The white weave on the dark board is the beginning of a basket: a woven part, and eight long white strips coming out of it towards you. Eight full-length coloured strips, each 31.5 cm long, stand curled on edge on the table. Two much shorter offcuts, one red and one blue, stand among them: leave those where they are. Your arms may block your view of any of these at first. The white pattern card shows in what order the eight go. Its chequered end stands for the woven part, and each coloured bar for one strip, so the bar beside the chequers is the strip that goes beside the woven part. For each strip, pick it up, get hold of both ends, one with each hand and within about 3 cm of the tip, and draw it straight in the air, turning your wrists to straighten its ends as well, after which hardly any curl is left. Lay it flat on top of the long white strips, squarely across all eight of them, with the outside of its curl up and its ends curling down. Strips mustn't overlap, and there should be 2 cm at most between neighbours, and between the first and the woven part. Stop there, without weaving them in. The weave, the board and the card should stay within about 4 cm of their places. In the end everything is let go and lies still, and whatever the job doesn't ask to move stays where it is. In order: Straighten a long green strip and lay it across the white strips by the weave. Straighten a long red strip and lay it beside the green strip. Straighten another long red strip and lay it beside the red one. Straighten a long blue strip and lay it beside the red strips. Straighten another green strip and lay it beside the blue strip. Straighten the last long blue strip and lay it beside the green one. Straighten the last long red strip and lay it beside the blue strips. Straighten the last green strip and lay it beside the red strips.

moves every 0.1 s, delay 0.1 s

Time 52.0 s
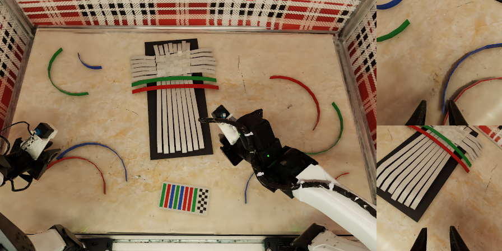C567 R527685322467573560578484561030 L403701316533573560578514440026

R506480478495520507500 L488505471494494494500
R506478482496520507500 L493509475494495493500
R505478484497519506500 L493510477494495493500
R505480486498517506500 L495508481495496494500
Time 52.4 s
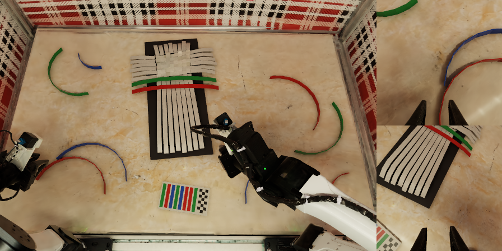C567 R526683313473576559586491551030 L397703308531575558584507446026

R505484493500513504500 L499504488497498496500
R505484494500512504500 L500503490498499497500
R504483495501511504500 L500503491498499498500
R501481495501510505500 L499504491498498498500
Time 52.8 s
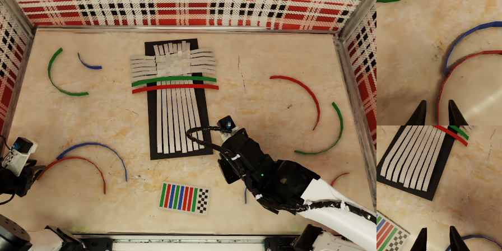C567 R527682310478579557590494543030 L395705305531576557586504449026

R501481495502510505500 L500504491498499498500
R502481496502509505500 L500505491497499497500
R502481496502509505500 L500505491497498497500
R502482496502509505500 L500504491497498497500
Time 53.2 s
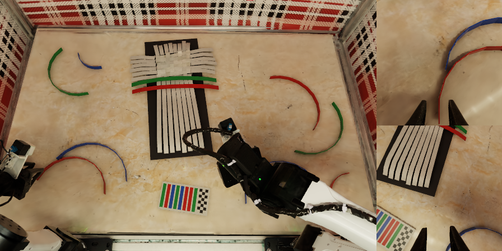C567 R527681307480580556593497538030 L394706304531576557587502450026

R501482498503507504500 L501502492498499498500
R501484501504506504500 L503502493
R502484504504505503500 L504501495
R501484504505504503500 L504501495
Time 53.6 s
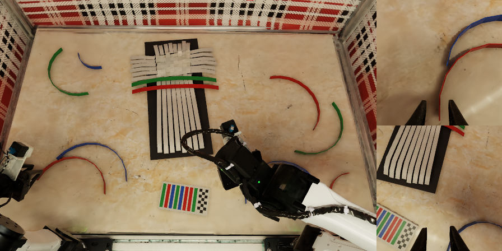C567 R527680305481581556594498534030 L393707303531576557587502451026

R500484505505503503500 L504501495
R500484505505503503500 L504501495
R499486504504502503500 L504500496
R500491503503501502500 L503500497
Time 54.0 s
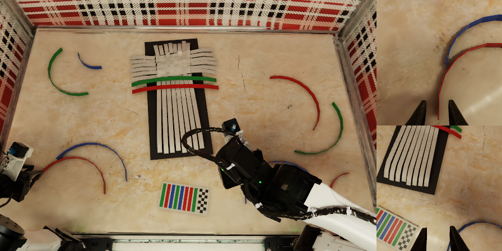C567 R527677306481579559595499532030 L394707303532576557587500451026

R500497501 L502500498
hold
hold
hold
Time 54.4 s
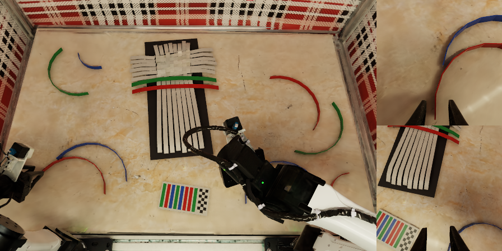C567 R527676306481578560595499532030 L394707302532576556587499451026

hold
L497507498
L494514496
L494520496
L497525497
L500521498
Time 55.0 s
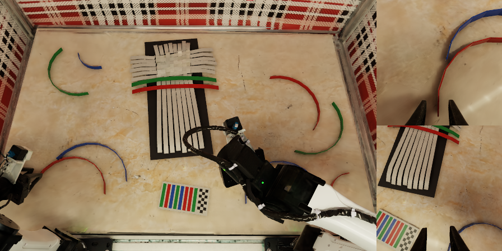C567 R527676306481578560595499532030 L392710301532577556588499452026

L500517500
L499511501500501502487
L500508500500500501487
L501506500500500501493
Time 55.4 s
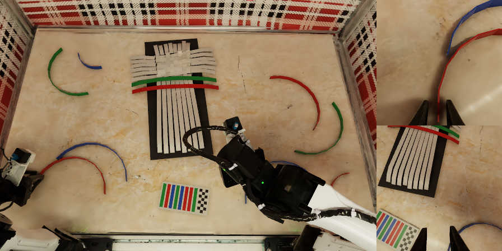C567 R527676306481578560595499532030 L392714301531577556587500451014

L503506500
L503505500
L503504500
L502503500499500499487
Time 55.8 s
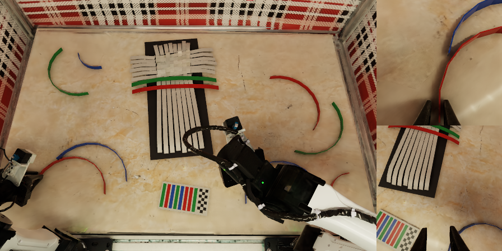C567 R527676307481577560595499532030 L392714301531577556587501451014

L502503500499500499487
L501502500
L501502500
L501502500
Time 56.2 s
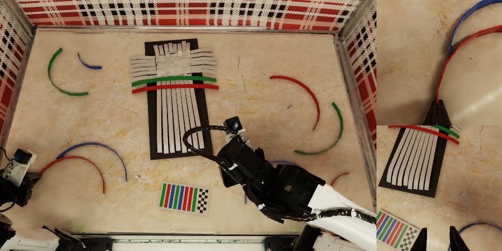C567 R527676307481577560595499532030 L392715301530577556587501451001

L501502500
L501502500
L501502500
L501488500499501497500
L501475499497501495500
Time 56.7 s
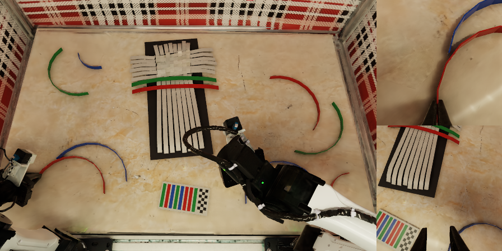C567 R527676306481578560595499532030 L392715301531577556588500452001

L501452500496500492500
L501434500495500491500
L518427499496499492500
L536430497497497492500
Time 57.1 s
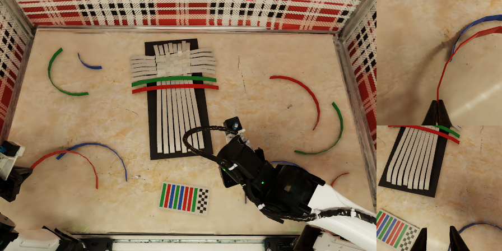C567 R527676306481578560595499532030 L389702302533577554588496452001

L554453495497496492500
L556472496497495492500
L554488497497494493500
L539495498498494493500
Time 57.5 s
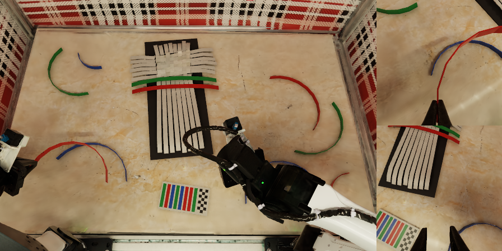C567 R527676306481578560595499532030 L406688302536577552587492452001

L534495500499493496500
L533495503500493498500
L540496504501494499500
L528495504501493500500
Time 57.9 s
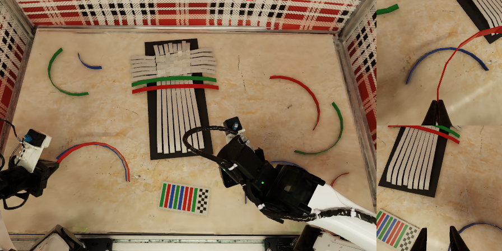C567 R527676306481578560595499532030 L420688301538577551588488453001

L525496506501491500500
L527496508501490500500
L536497508501491500500
L524494508502491500500
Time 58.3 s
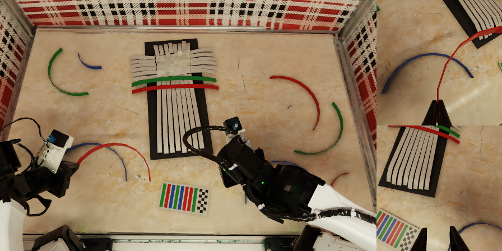C567 R527676306481578560595499532030 L433689300537578550588488453001

L521494511502488500500
L522495512503487501500
L533495512504489501500
L521493513505488500500
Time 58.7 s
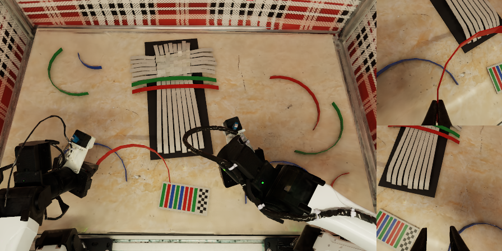C567 R527676306481578560595499532030 L445690299537580548588487454001

L519489517506485500500
L522490519507485500500
L535490517507488499500
L524488518507488498500
